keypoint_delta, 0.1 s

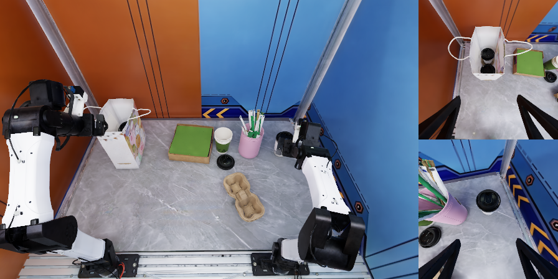R 343 655 520, 16 71 69, 97 0 -22, 93. L -394 490 476, -3 76 65, 100 0 4, 94. Camera 858, 0 76 65, 100 0 0

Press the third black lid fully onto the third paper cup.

R499495493495499502504498500 L500500500496500500505500500
